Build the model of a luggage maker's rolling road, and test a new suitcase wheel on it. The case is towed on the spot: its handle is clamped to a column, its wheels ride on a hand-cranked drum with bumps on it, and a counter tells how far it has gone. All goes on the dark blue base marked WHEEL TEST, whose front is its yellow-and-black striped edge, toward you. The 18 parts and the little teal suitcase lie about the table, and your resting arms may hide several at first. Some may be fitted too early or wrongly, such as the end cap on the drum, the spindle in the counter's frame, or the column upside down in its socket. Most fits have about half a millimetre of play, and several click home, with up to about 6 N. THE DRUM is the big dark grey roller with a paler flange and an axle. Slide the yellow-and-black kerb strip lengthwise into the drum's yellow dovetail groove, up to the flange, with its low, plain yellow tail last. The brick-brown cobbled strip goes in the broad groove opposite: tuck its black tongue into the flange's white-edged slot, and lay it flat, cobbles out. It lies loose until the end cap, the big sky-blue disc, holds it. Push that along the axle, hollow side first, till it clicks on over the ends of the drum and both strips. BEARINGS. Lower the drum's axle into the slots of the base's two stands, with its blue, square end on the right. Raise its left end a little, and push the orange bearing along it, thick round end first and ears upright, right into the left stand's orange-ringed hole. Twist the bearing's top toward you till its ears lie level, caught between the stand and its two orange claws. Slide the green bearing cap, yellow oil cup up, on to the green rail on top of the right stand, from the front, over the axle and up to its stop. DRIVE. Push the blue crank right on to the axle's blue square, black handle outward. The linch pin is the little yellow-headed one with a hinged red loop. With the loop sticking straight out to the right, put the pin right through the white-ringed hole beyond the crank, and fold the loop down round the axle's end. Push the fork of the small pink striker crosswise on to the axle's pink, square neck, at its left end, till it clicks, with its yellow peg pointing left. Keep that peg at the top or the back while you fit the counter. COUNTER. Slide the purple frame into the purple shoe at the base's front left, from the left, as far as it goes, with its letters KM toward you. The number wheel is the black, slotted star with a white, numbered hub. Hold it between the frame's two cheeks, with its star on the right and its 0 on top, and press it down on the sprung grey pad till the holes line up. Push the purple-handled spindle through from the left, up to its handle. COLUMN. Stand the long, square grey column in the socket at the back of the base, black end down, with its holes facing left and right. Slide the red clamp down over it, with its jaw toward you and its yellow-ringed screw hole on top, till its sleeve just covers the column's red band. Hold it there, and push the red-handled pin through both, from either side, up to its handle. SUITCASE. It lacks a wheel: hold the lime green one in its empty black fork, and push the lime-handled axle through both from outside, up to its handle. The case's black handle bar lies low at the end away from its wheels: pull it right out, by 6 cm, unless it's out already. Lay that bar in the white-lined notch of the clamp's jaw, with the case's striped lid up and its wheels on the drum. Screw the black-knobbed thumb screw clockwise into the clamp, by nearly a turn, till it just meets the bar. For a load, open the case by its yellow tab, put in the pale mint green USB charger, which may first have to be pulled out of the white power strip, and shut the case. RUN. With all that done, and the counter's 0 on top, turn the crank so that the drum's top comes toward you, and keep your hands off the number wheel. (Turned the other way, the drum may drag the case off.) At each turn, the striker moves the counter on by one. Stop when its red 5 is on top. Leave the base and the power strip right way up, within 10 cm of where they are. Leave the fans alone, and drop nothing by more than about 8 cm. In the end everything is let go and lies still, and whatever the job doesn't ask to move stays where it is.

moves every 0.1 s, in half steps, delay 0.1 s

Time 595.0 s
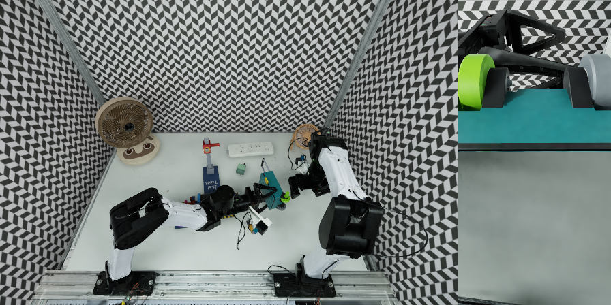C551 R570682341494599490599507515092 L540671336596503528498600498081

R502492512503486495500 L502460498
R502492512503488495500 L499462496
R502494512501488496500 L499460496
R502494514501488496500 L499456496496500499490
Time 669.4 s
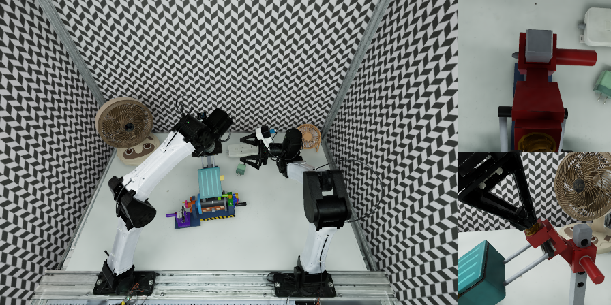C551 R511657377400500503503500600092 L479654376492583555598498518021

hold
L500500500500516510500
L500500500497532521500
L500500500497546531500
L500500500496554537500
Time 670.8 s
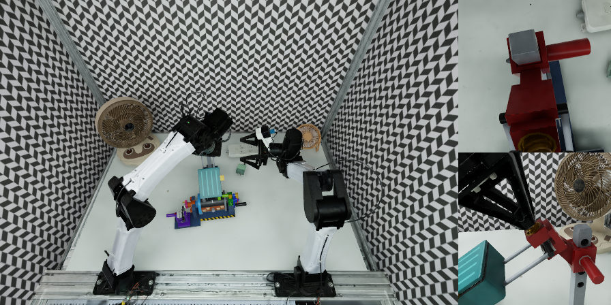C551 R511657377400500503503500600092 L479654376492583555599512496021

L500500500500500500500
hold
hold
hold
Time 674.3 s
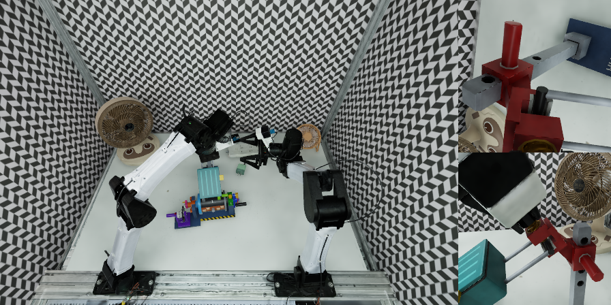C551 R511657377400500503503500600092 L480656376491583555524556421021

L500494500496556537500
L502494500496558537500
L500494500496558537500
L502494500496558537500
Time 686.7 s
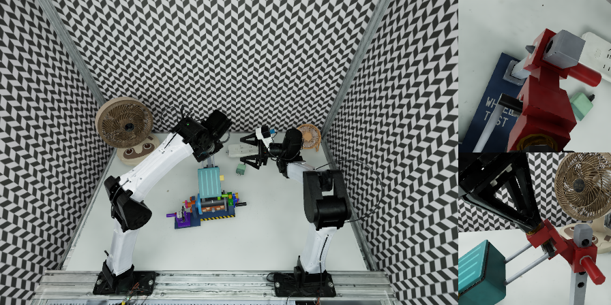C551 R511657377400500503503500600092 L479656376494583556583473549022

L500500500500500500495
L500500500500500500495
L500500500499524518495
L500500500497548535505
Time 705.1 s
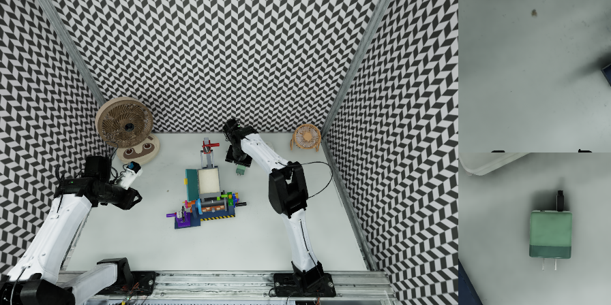C551 R511696390500596528596507474061 L415677337518590539591500460038

R527530502492506487500
R523532505492506489500
R525536502490504489500
R524536500490504489500
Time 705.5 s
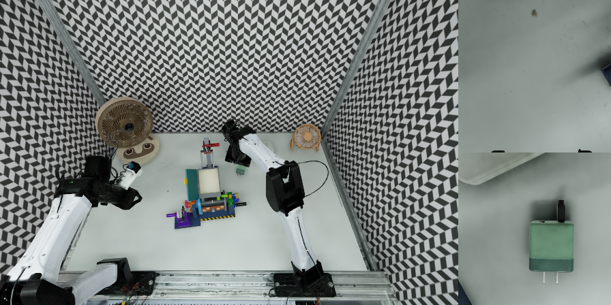C551 R511699392502596528596506473061 L415677337518590539591500460038

R524534500490504489500
R524532500493504491500
R523532503493504491500
R524528498493504491500
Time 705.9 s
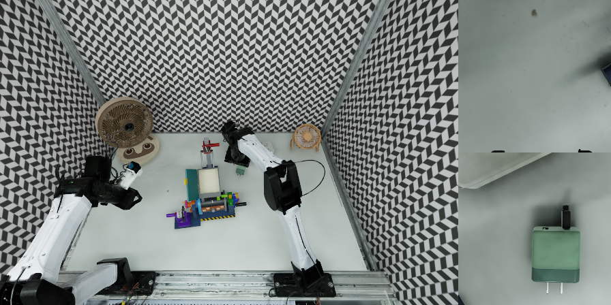C551 R511701393503596527596505473061 L415677337518590539591500460038

R524524498493504491500
R525520494493504491500
R525518494493504491500
R527518494493504491500
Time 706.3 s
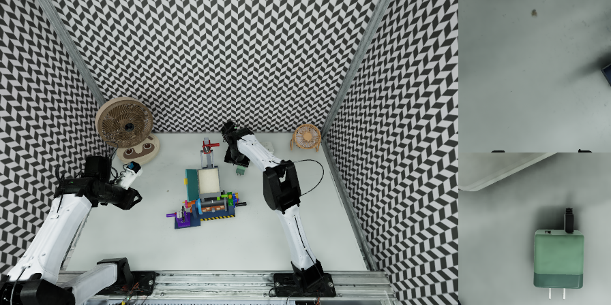C551 R510702394503596527596505473061 L415677337518590539591500460038

R527518494493504491500
R525518492491504491500
R519512491493502493500
R509506491495500497500
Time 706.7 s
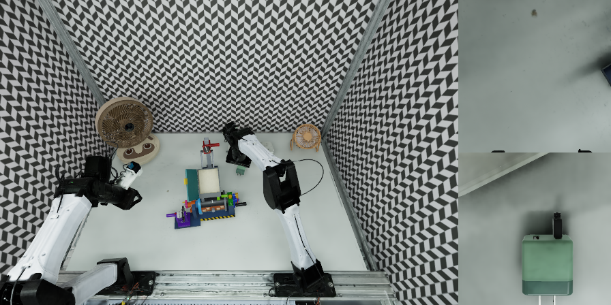C551 R513704394506597525596502471061 L415677337518590539591500460038

R503500491
R501500494
R499500494
R499500494
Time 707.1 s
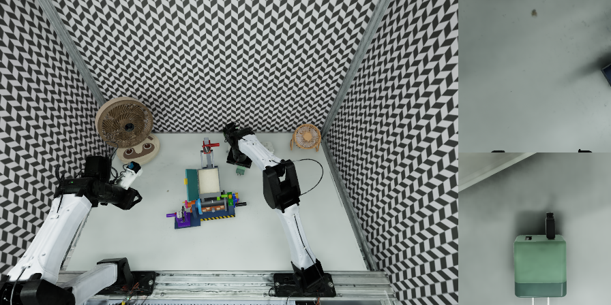C551 R514705394507597524596500471061 L415677337518590539591500460038

R499498496
R498494498
R498492500
R498492502
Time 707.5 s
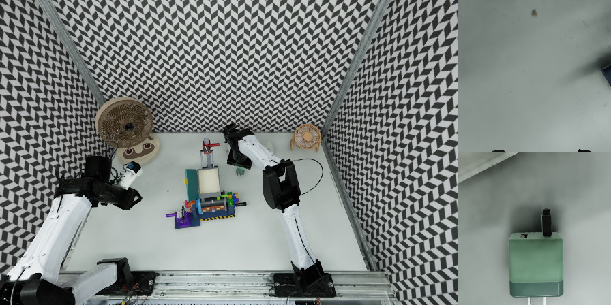C551 R514706393508597523596499471061 L415677337518590539591500460038

R496492501
R498492500
R496492503
R496490503
R496490503
R496490503
R499490504
R499490504
R498494502
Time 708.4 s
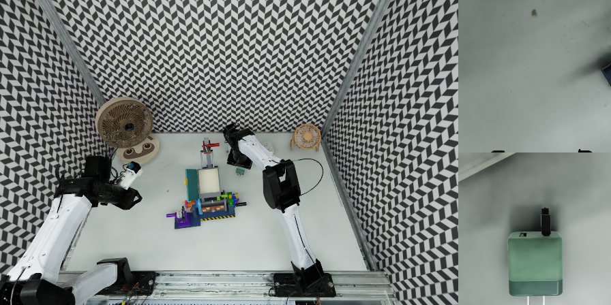C551 R514705393508597523596500471061 L415677337518590539591500460038

R496496503
R496498503
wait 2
R499518508500502500500
R502536512
R502546514
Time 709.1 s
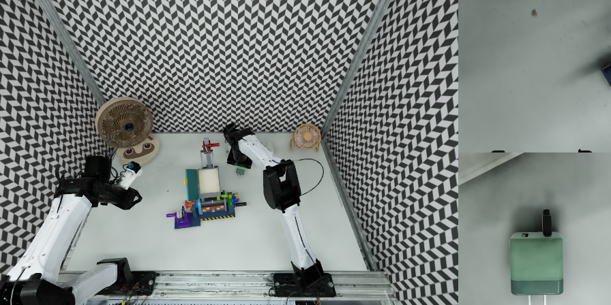C551 R514705393507597524596500471061 L415677337518590539591500460038

R504556512
R509566507493502497500
R510572502491502495500
R512576500489502496500
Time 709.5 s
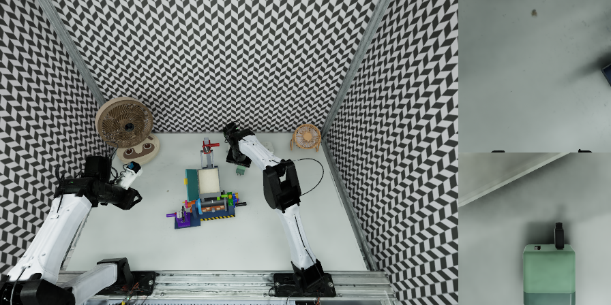C551 R513705396505596528595504471061 L415677337518590539591500460038

R514578496487502494500
R513580494487502494500
R513580494487502494500
R513580494487502494500
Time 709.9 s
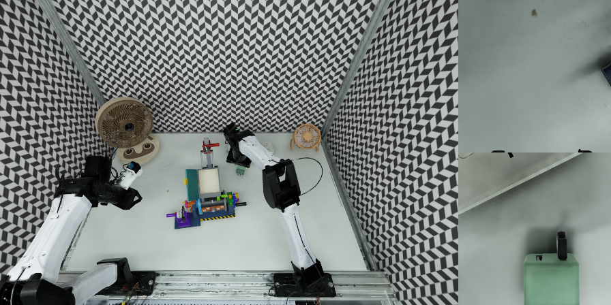C551 R513707397505596529595504470061 L415677337518590539591500460038

R513576494487502494500
R513570492487502494500
R513564490487500494500
R513560490489500494500
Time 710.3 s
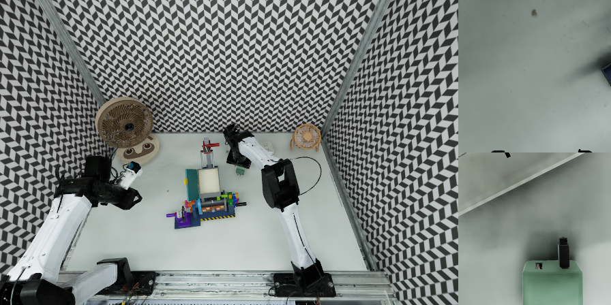C551 R513710398505596528595504470061 L415677337518590539591500460038

R513560490489500494500
R512560488489502494500
R512552488489502496500
R509536491491502497500
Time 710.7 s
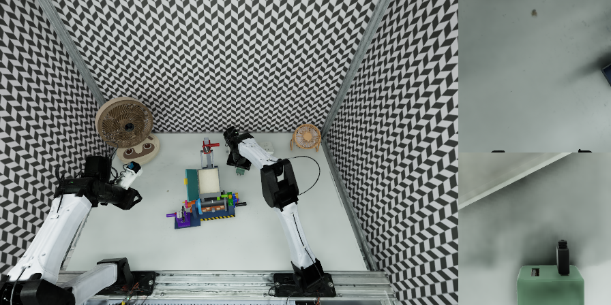C551 R514714397506596526595502470061 L415677337518590539591500460038

R504512497
R498496502
R496492503
R496492503
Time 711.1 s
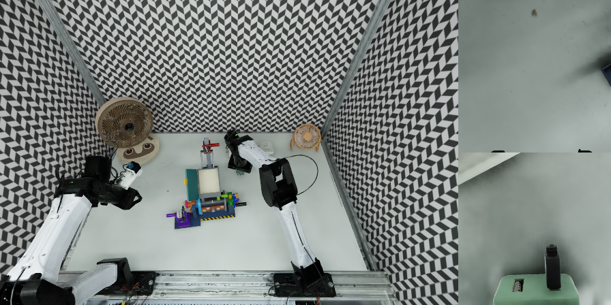C551 R515718396508597523595500469061 L415677337518590539591500460038

R496492503
R496492503
R498492502
R498494502
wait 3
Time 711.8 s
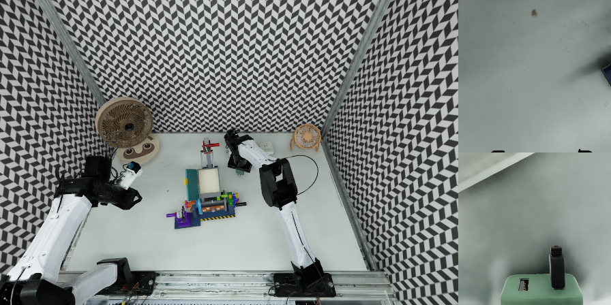C551 R515717397507597524595500469061 L415677337518590539591500460038

hold
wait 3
R500500498500500500466
R500500498500500500466
R500500500500500500483
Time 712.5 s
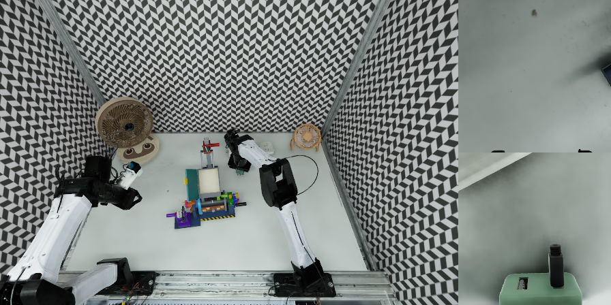C551 R515717397507597523595500469043 L415677337518590539591500460038

R500500500500500500488
R500500500500500500488
R500500500500500500488
R500474500
R498450502502500500490
R496410511511500504490
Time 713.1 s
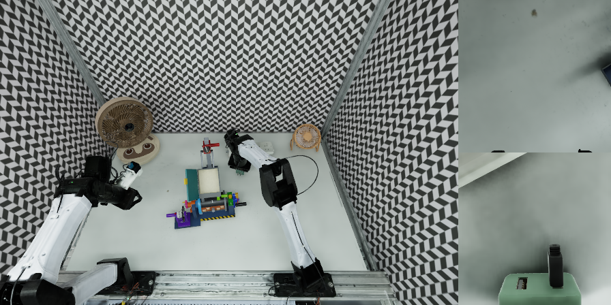C551 R515716396508597523595500469040 L415677337518590539591500460038

R492382515517500505490
R494358511522500509490
R492326513528500512490
R496352511526500510490
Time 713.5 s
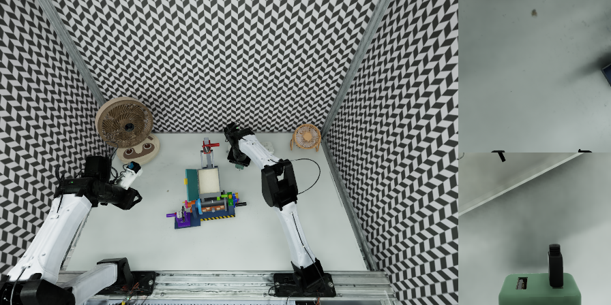C551 R514706398506596527595503469040 L415677337518590539591500460038

R492348503528498510490
R493354493526498508490
R486348476527496506490
R479332467531494505490
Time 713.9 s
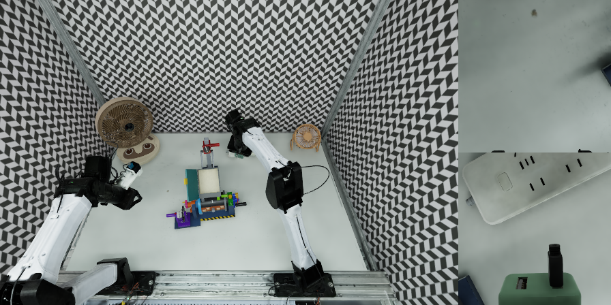C551 R513687400501593537595511470040 L415677337518590539591500460038

R479364469527494504490
R467370455526492500490
R462382441526492496490
R455388418527488492490
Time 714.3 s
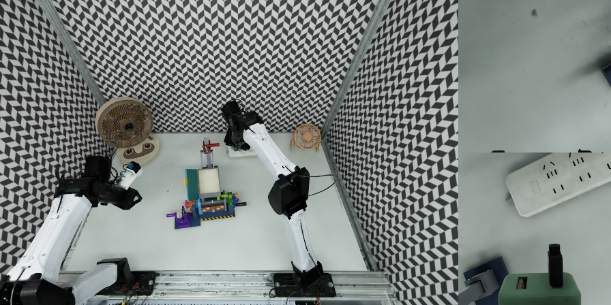C551 R508670394497589546596516476040 L415677337518590539591500460038

R446382403529486493490
R457396404529486491490
R467416418527490492490
R479440428523492490490
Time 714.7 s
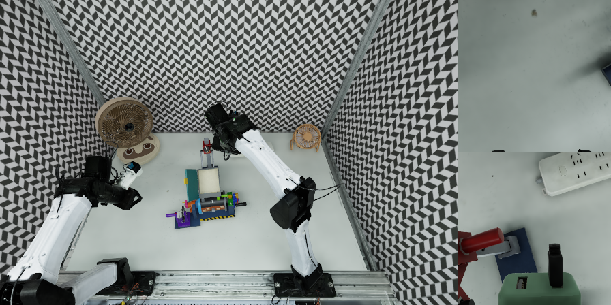C551 R498656379494584554598515488040 L415677337518590539591500460038

R492460459517498493490
R491462455517496493490
R489456445521494495490
R484452426523490492490
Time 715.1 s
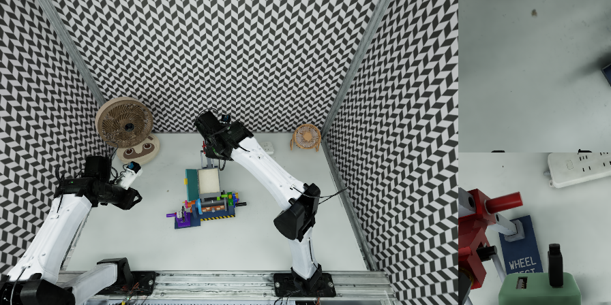C551 R494653370496582557599510494040 L415677337518590539591500460038

R485448446522494499490
R488446449525494502490
R496454446526494500490
R495458430526492496490
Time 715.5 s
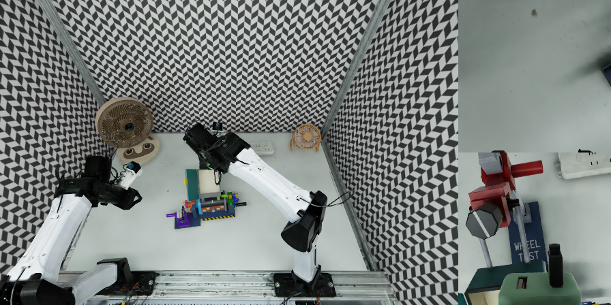C551 R490650358494579561600506502040 L415677337518590539591500460038

R492456449524494500490
R494464450525494504490
R504480447527494502490
R506490436528492500490
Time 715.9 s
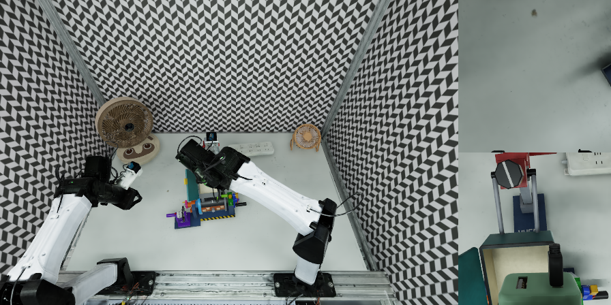C551 R488649347492576565600502510040 L415677337518590539591500460038

R494506460525494506490
R492526499522500511490
R494534523518506511490
R483534537516506512490
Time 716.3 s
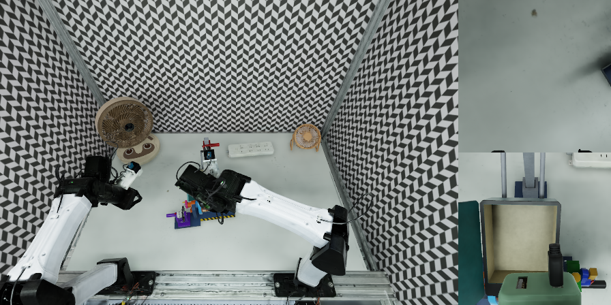C551 R488656339490573568599498516040 L415677337518590539591500460038

R476520542516506512490
R472514543514504512490
R474518540513502508490
R479526534510502502490
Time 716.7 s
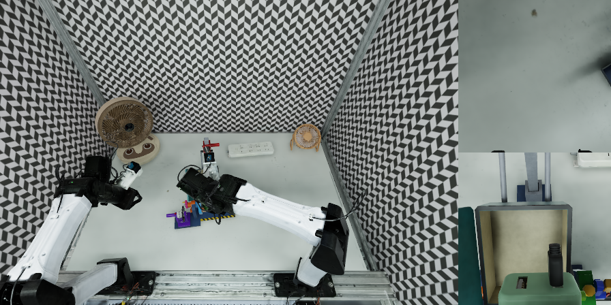C551 R486662343489570570599502514040 L415677337518590539591500460038

R484524529508502501490
R486516526509500503490
R489510522509500503490
R491510520508500501490
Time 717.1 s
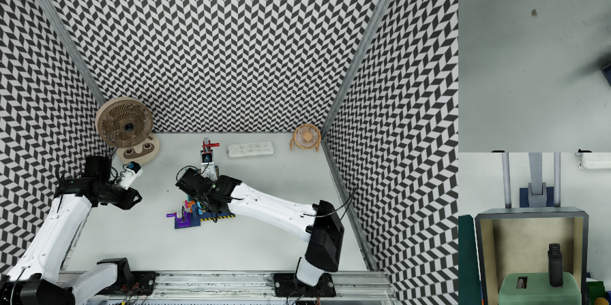C551 R484666346489570571599502513040 L415677337518590539591500460038

R489512518506500501490
R491516520506500501490
R493518519
R494512515
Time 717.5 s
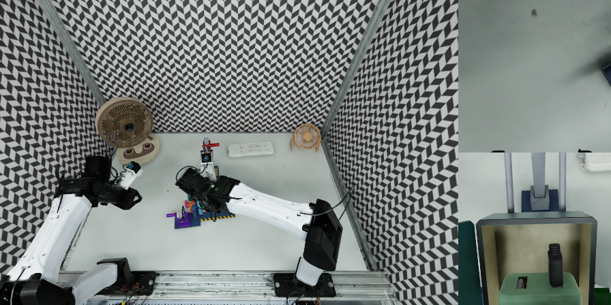C551 R483667347489569572599502513040 L415677337518590539591500460038

R494506511
R495502509
R495502509
R497504509
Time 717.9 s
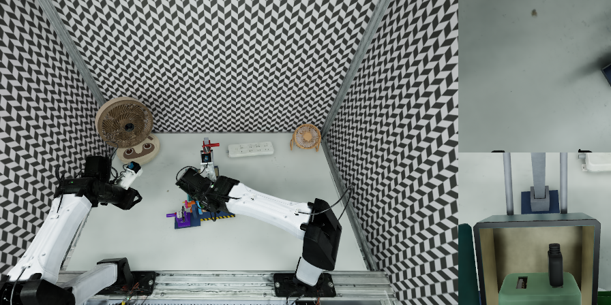C551 R482668348489569572599503513040 L415677337518590539591500460038

R497504509
R499502506
R499500506
R499498504
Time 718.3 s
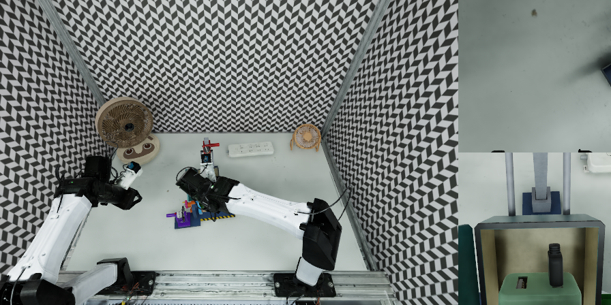C551 R482669348488568572599503514040 L415677337518590539591500460038

hold
hold
R504500501
hold
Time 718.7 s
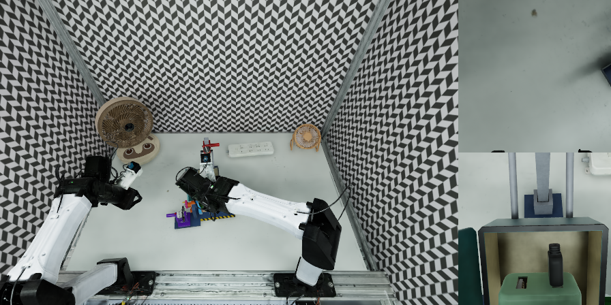C551 R482668349488567573599503514040 L415677337518590539591500460038

hold
hold
hold
hold
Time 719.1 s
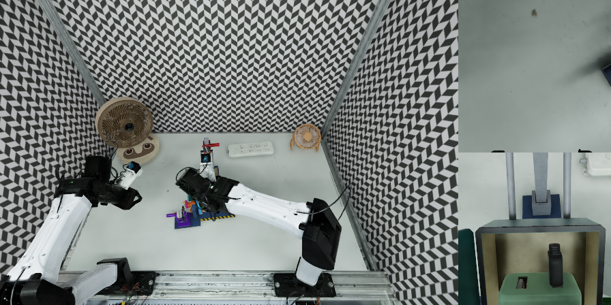C551 R482669349488567573599502514040 L415677337518590539591500460038

R500504502
R498508502502498500490
R499512504504498499490
R497512505
R495506507
R493502509
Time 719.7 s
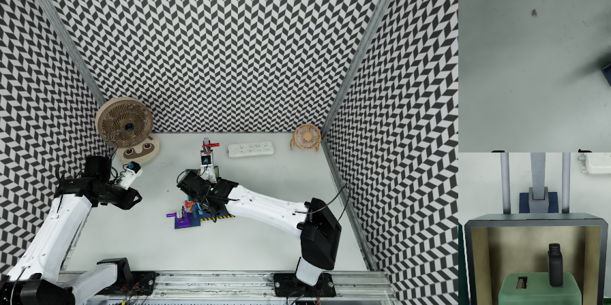C551 R482671349489567573599501514040 L415677337518590539591500460038

R493502509
R495506509
R495508507
R495510505
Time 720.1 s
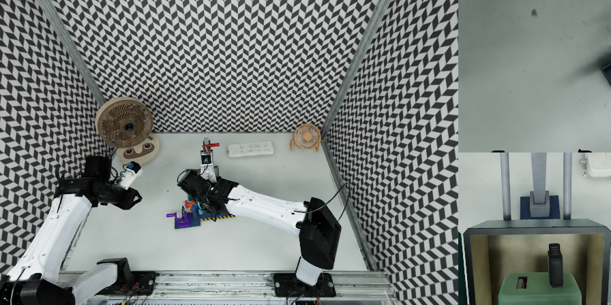C551 R482672351489566574599501514040 L415677337518590539591500460038

R493510505
R493510507
R493510509
R493512509
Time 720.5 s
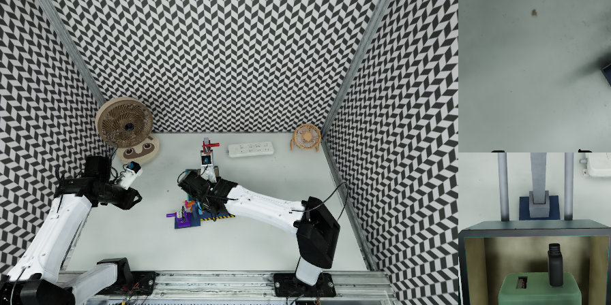C551 R482673352489566574599501514040 L415677337518590539591500460038

R493512507
R491514505
R492510503
R492506501
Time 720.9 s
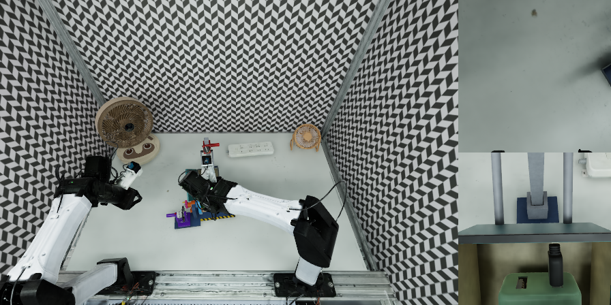C551 R482675353490566575599500513040 L415677337518590539591500460038

R492502499
R492500499
R492500499
R492502499
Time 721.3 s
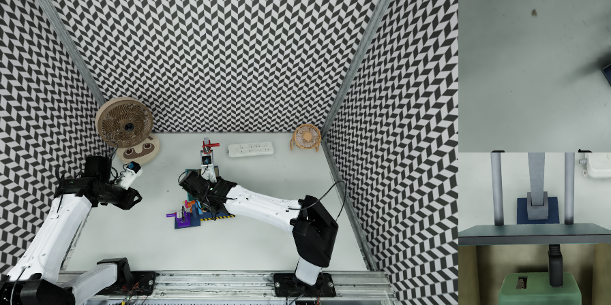C551 R482676353489565575599501513040 L415677337518590539591500460038

R494502499
R496500499
hold
hold
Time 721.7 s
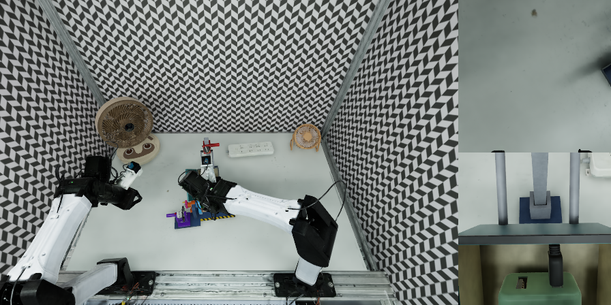C551 R482676353489566574599501514040 L415677337518590539591500460038

hold
hold
hold
R500498500502500500514 L525492506504504499462
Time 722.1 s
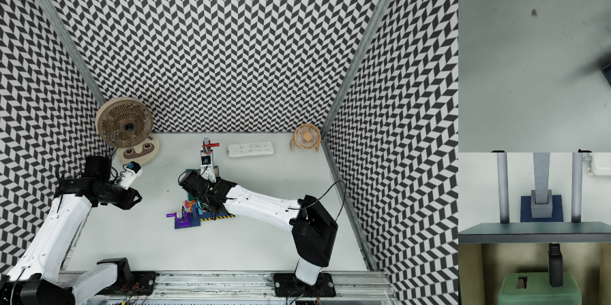C551 R481676353488566574599502515040 L415677337518590539591500460038

R500498500500500500505 L551482512510508496462
R501486492 L573472515513508494485
R503474481 L580460520519506493500
R502468475 L566458520521502493500
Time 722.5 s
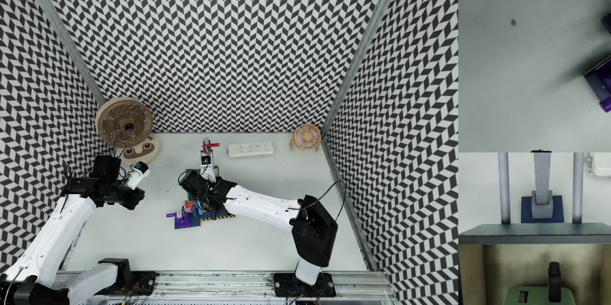C551 R481676353488566574599501515045 L424676337521590539589499454000

R513446468500500500500 L566450520523500490500
R522426456500498498500 L570448518522498486500
R527418455 L569448516522500486500
R542432469497492494500 L570446509522500482500
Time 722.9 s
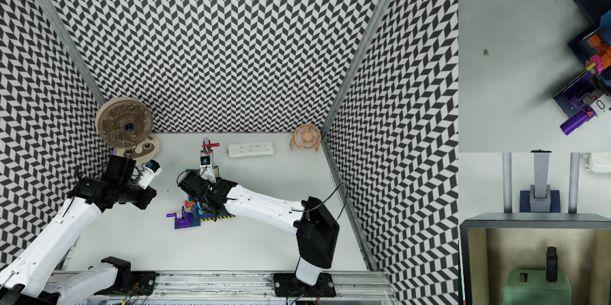C551 R482672350488568573599499516045 L435672337527586543586499449000

R554458481492486487500 L572444505521500480500
R557482489487482480500 L569444503519500481500
R559498491482474476500 L575446502519500479500
R561506488480468475500 L580450504519500477500
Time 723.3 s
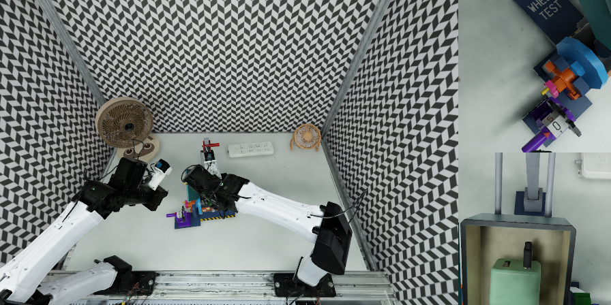C551 R488665348487570570598496522045 L447667335535581547584496445000

R548506482483468480500 L570458505517498477500
R553508476480462479500 L554484524513496482500
R554512471479456479500 L543510542510492488500
R562516470477450479487 L530516538507494493500
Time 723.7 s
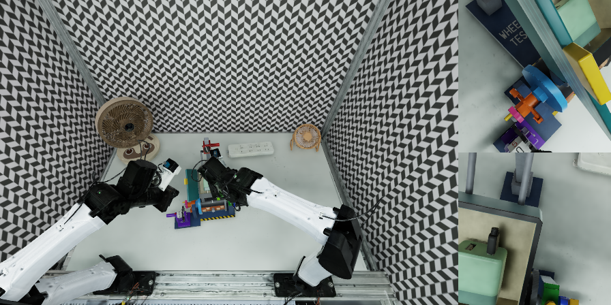C551 R496666349485577563593490535045 L457664335543576549582491443000

R563514466477446479487 L520512525505496495500
R552516459479442483494 L512494514509498495500
R544522457480440487500 L510488511509498495500
R536532460480438491500 L507492507508498497500
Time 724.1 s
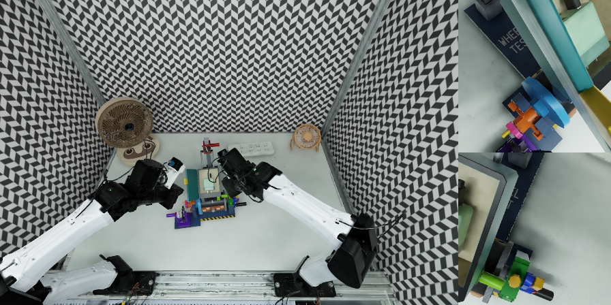C551 R506668348480583552582486555033 L459667338543575550582490444000

R529536463483436495500 L507494505506498497500
R519538469488434500500 L505494503
R510538472490434504500 L503496504
R501538480498434510500 L500496502
